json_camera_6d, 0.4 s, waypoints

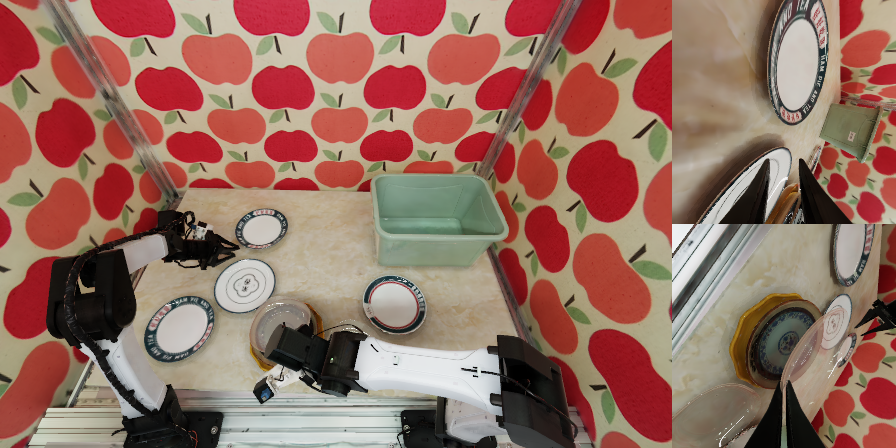R -92 278 651, -40 21 89, -54 -84 -5, 5. L -313 82 881, 68 9 73, 51 -77 -38, 30. Camera 793, 0 -63 -77
{"right": {"position": [-0.092, 0.278, 0.651], "rotation": [-0.737, 0.504, -0.451, -0.543, -0.838, -0.049], "gripper": 0.005}, "left": {"position": [-0.313, 0.082, 0.881], "rotation": [-0.524, -0.637, 0.566, 0.515, -0.766, -0.385], "gripper": 0.030}}

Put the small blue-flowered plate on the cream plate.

{"right": {"position": [-0.092, 0.278, 0.651], "rotation": [-0.737, 0.504, -0.451, -0.543, -0.838, -0.049], "gripper": 0.000}, "left": {"position": [-0.329, 0.062, 0.907], "rotation": [-0.644, -0.591, 0.485, 0.461, -0.806, -0.370], "gripper": 0.030}}
